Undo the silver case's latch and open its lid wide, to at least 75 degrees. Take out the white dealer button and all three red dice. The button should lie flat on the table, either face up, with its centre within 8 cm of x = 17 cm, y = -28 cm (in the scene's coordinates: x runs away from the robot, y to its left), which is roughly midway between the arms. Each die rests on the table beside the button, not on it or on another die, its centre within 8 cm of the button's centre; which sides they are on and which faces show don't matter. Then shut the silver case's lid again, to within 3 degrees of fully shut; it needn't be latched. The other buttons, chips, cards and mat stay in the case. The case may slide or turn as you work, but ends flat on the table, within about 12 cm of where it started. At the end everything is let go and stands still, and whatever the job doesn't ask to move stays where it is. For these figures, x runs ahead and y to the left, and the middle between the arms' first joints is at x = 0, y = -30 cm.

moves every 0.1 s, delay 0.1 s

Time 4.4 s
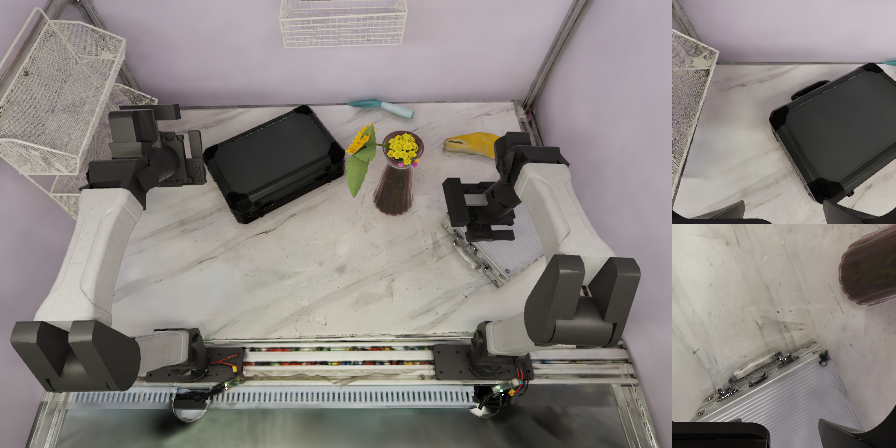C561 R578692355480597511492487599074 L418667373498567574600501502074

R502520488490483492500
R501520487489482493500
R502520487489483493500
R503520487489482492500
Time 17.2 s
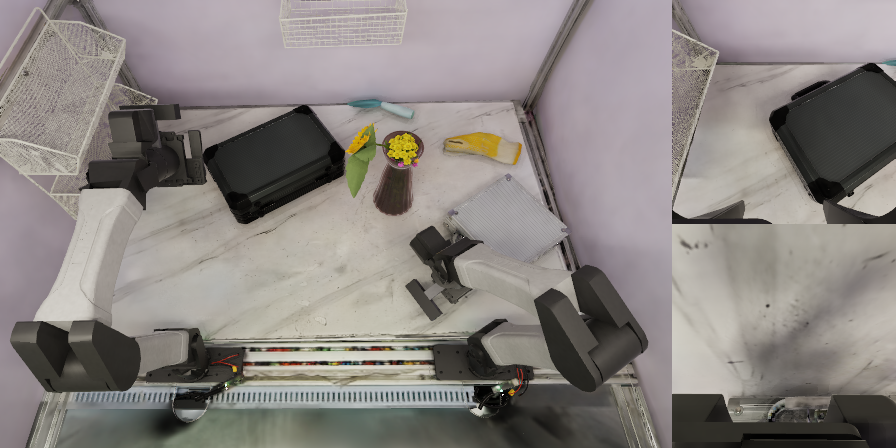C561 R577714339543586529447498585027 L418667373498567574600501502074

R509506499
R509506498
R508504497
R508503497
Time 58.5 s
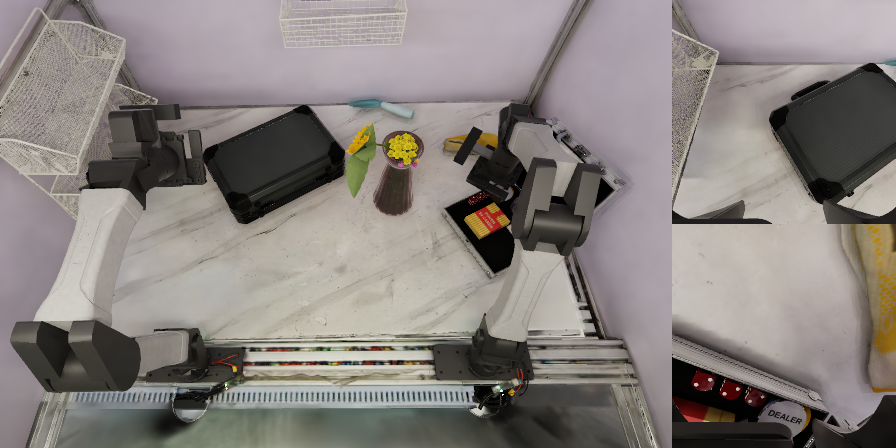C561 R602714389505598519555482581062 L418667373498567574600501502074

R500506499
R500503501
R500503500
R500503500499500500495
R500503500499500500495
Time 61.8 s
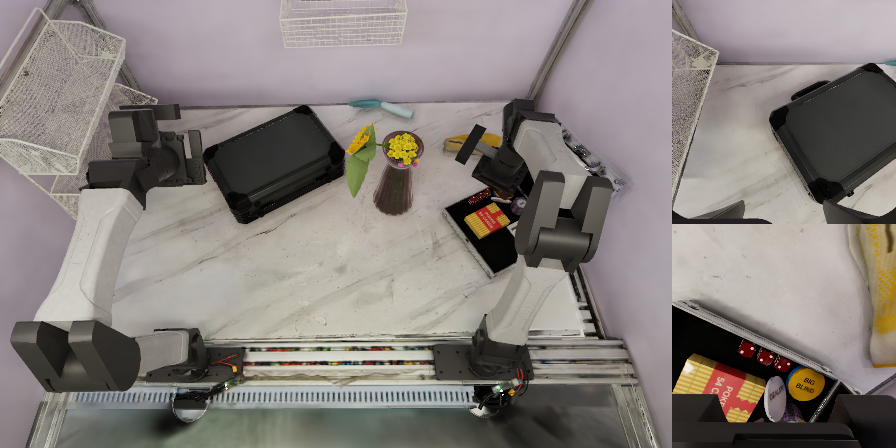C561 R600702382505598519556482581037 L418667373498567574600501502074

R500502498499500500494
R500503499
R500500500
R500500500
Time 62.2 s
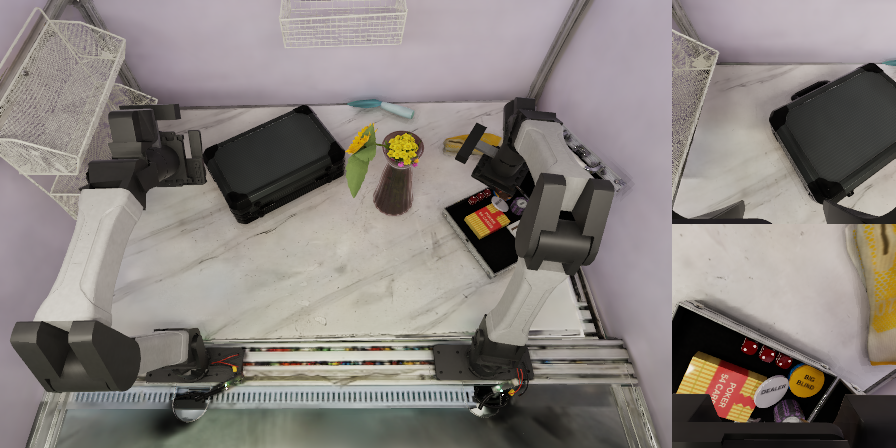C561 R599701381505598519556482581036 L418667373498567574600501502074

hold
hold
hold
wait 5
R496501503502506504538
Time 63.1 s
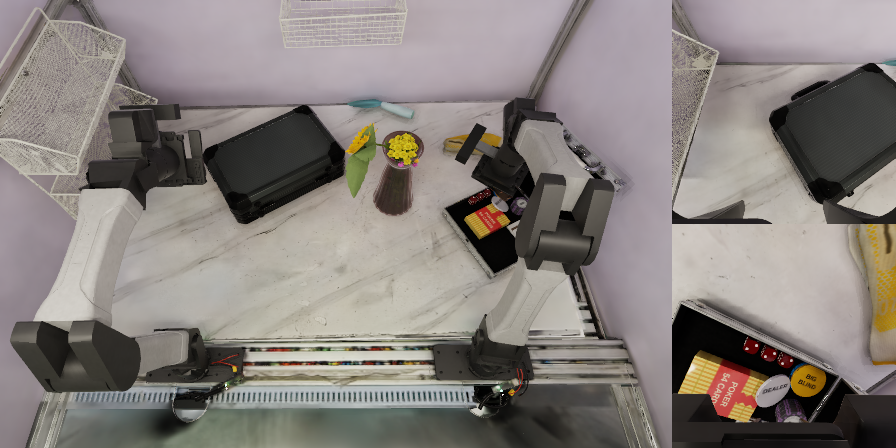C561 R599702381505598518556482581036 L418667373498567574600501502074

R491502505503511508538
R488504506504516511525
R486504509505518513500
R486504511506520514500
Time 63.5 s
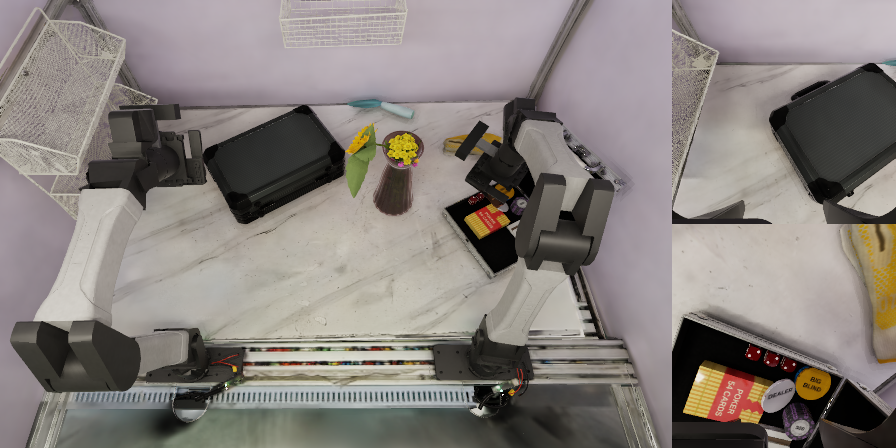C561 R598702381502598518562484577075 L418667373498567574600501502074

R486505512506520514500
R486505513505519514500
R488506512505518513500
R491506511504516511500
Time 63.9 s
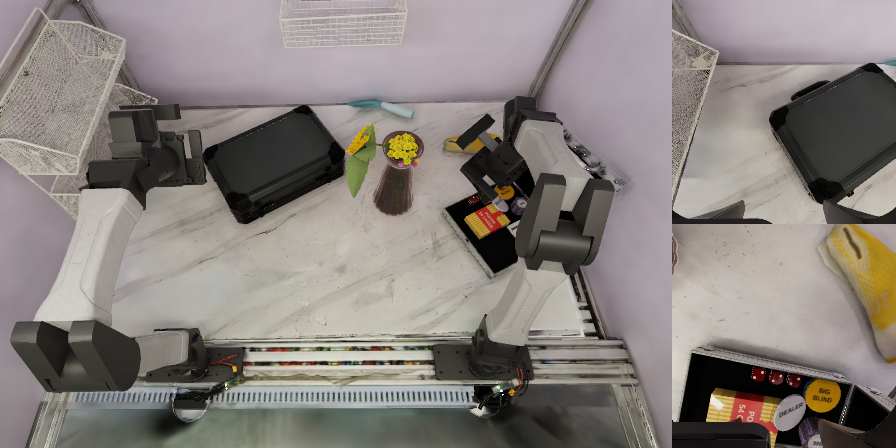C561 R592703382493597524578490562074 L418667373498567574600501502074

R492507510504515510500
R493508508503514510500
R494509506503514510500
R496509504501511508500
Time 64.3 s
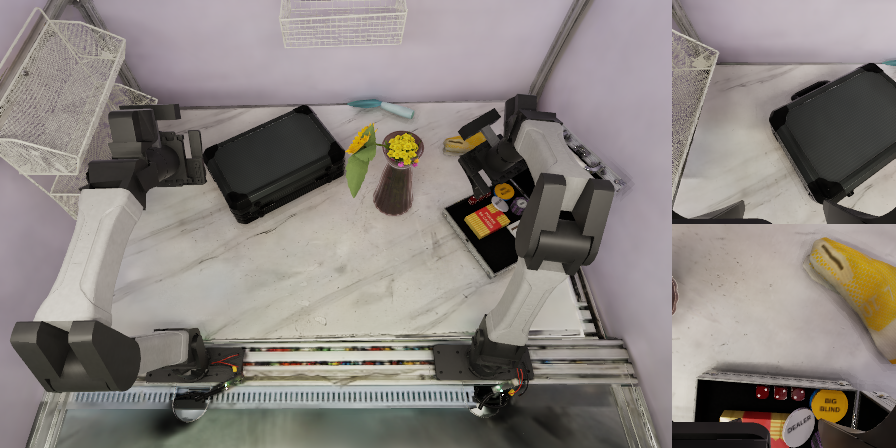C561 R589703385488595529586495551074 L418667373498567574600501502074

R499508502500508506500
R501506502501505504500
R502506502500503503500
R503506501
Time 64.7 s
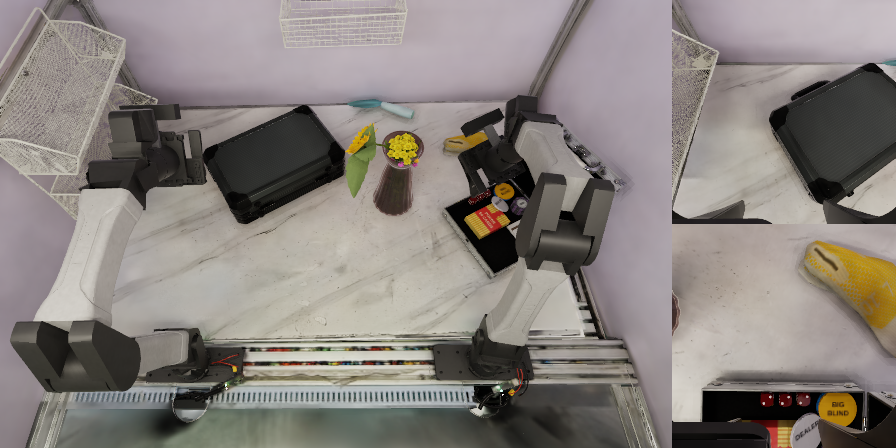C561 R588703385486594531589498545074 L418667373498567574600501502074

R503506500
R503506500
R502506500
R500505500
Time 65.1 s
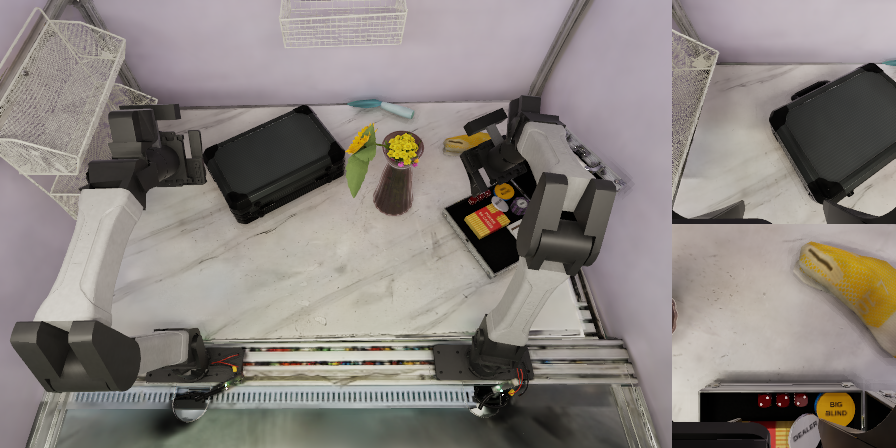C561 R589704385485594532590499544074 L418667373498567574600501502074

R499504499
hold
hold
hold
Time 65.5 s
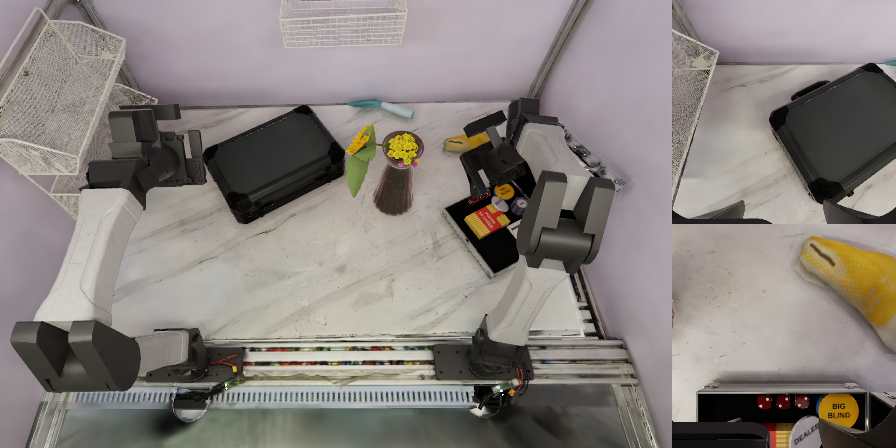C561 R589705385485594530590500544074 L418667373498567574600501502074

hold
R501504505502500499500
R502510510503500499500
R501515509
R501518506
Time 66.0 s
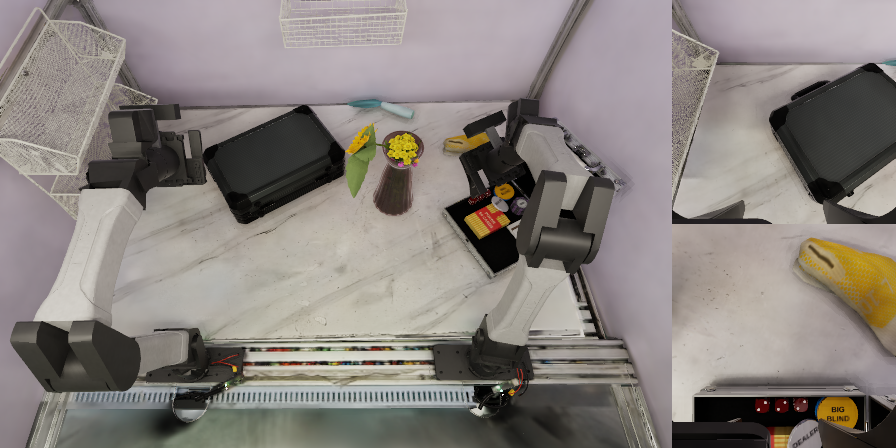C561 R589707386485594532590499544074 L418667373498567574600501502074

R500513503
R500510502
R500508503
R500508502500500499500
